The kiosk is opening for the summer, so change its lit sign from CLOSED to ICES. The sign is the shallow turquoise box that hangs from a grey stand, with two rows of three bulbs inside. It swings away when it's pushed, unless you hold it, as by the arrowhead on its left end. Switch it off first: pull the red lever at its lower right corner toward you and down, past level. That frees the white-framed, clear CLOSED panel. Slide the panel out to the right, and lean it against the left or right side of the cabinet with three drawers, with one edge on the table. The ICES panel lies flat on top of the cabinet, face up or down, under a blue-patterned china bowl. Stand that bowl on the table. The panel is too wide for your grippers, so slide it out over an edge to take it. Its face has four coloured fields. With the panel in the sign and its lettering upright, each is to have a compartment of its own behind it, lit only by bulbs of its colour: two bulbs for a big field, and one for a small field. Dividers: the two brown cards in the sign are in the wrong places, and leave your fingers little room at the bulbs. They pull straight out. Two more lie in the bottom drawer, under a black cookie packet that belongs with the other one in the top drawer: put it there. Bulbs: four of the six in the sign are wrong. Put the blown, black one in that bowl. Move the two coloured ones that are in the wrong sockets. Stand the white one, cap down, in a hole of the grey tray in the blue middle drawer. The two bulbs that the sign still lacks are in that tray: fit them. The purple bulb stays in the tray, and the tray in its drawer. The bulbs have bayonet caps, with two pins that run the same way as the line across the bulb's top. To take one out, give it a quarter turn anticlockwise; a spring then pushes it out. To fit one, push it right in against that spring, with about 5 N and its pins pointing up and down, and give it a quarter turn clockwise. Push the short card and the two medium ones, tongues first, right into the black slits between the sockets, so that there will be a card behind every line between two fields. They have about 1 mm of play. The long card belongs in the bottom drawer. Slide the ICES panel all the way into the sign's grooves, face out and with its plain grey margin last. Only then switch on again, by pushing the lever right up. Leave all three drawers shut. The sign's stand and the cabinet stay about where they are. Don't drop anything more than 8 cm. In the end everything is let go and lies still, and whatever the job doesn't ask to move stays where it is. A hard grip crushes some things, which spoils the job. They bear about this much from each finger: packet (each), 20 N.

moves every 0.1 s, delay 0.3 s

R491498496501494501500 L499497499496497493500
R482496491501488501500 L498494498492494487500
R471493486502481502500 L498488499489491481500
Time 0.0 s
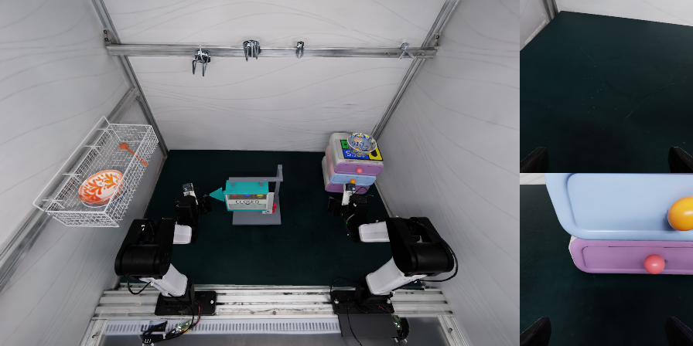C551 R598703380508547588600498492090 L435702380481543588598499521089

R463487484504475502500 L497480501489489478500
R457483484506472503500 L496484497487488476500
R454484483505470503500 L497493491483488475500
R452486481505469503500 L498497487482489475500
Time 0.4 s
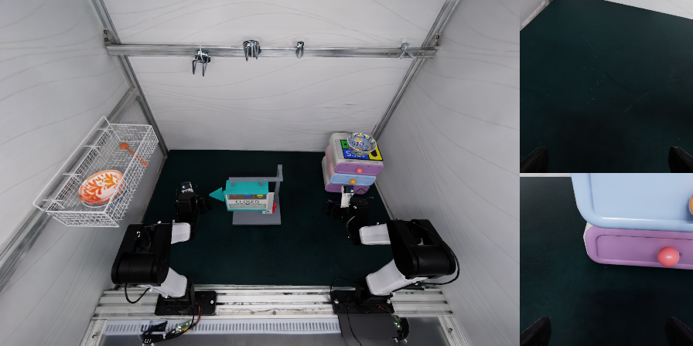C551 R594704377499548587600500501090 L435700380482551584596491526089

R451486481505468502500 L499495487482489475500
R451488481504468502493 L500492488483489475500
R451489481504468503493 L502490489484489475500
R451489483504468503487 L504491489484489476500
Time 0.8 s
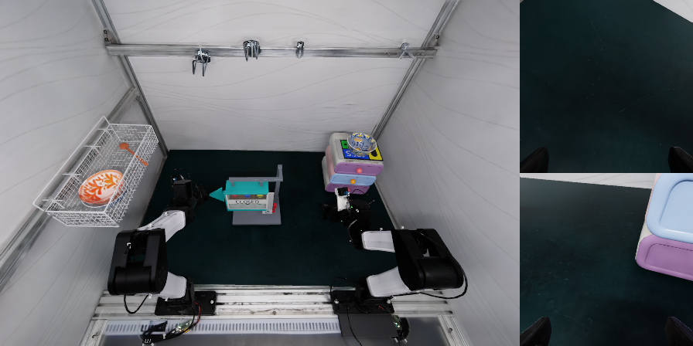C551 R582700373475544586596502527090 L434697380486566574588475540089

R450486486505469503491 L505496488483489476500
R450486489505469503484 L506499487482488477495
R450487492505469503488 L507499487481488477495
R451490493504469503479 L509496488482487478494
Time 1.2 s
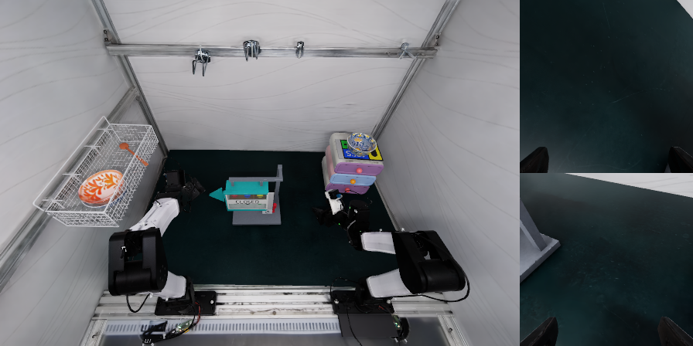C551 R570699368451542576585504553077 L433692380494577564576462553089

R452491493504469504485 L510495488482487478500
R452491494504469504476 L512495487481486478493
R452492494504469504483 L513495486480485477494
R452492494504468504474 L515496485480485478490
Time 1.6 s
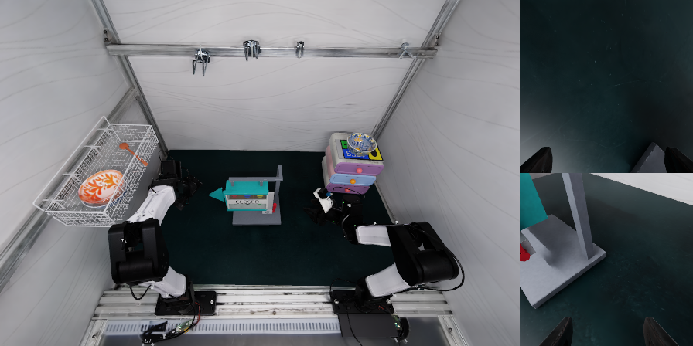C551 R556696366431538561567503574053 L435691379504586551561457567082

R452493493504468504482 L517496484479484478493
R455494491503469504475 L520496484479484479489
R457495490502470503484 L521496485478483479492
R471497489501478503500 L523496485478483480487
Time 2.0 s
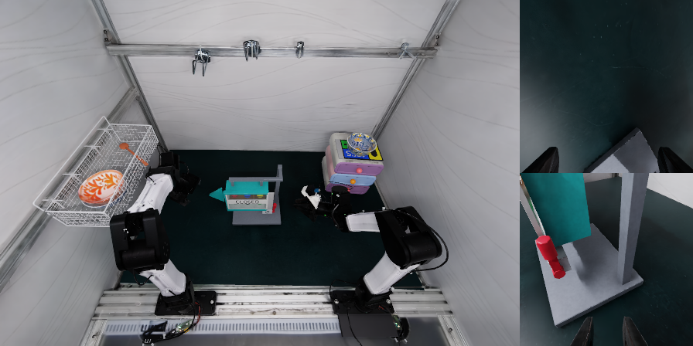C551 R540695368414533537540501592016 L439690377517592537541460582070

R483499489500486502500 L524495485478483480491
R494501488498492502500 L525495485478483480488
R496501491498494501500 L526494485478484480493
R496501492498495501500 L531494486480488484495
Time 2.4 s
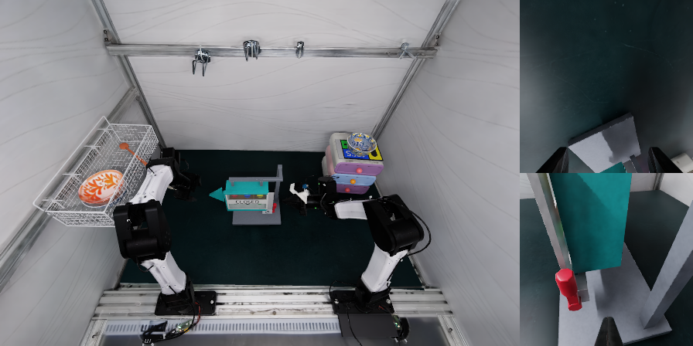C551 R531693368407531520521498598000 L442689376527593525523468592056

R496500493498496501500 L535495487481491488500
R496499496499497501500 L536495488484494492500
R497499498 L533495489486496495500
R498499500 L526496489487497497500
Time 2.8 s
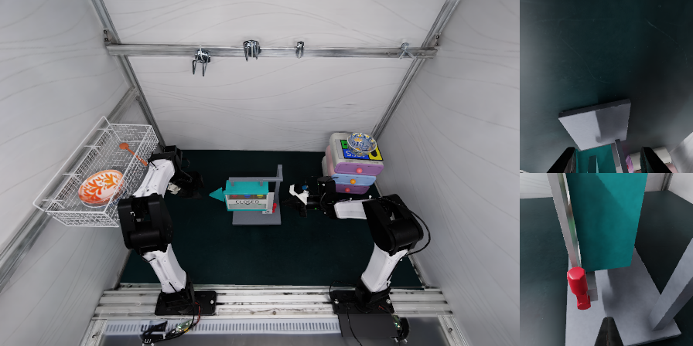C551 R530694366406531517517499598000 L449689375538591515506481598047

L517497490489497498500
L514498491490497498500
L512498490491497498500
L513497491491498498500
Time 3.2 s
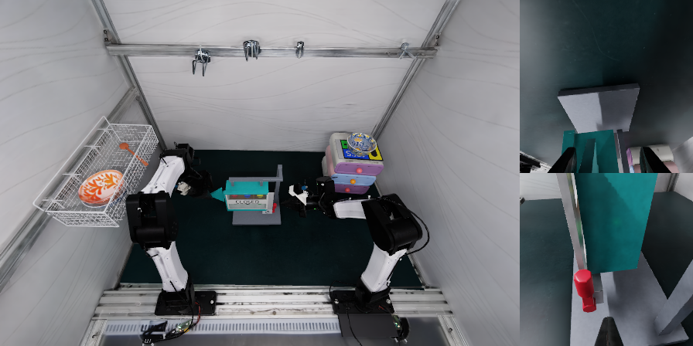C551 R529694365406530514515500599000 L458688374541591508504490599046

L513497492492499499500
L513497492492499499500
L512498491492499499500
L511498491492499499500
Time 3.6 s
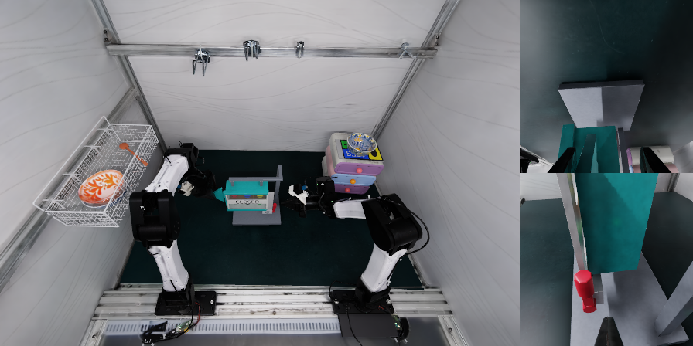C551 R529694365406530514515500599000 L462688374541591505502494600046

L507498491493499499500
L505498491493499499500
L503498491494499499500
L503498491494499499500
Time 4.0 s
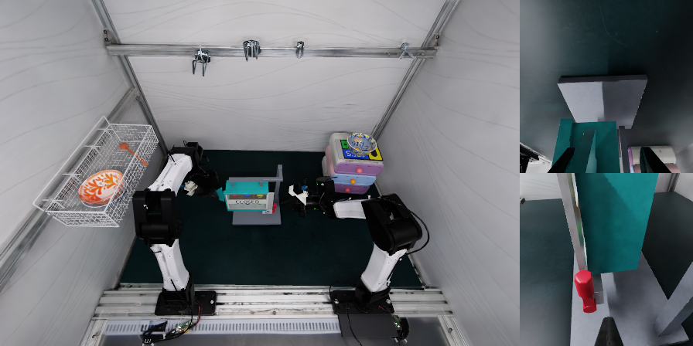C551 R529694365406530514515500599000 L465688374541591503502496600046

L503498492494499499500
L503498492494499499500
L503498493495500499500
L502499494496500499500
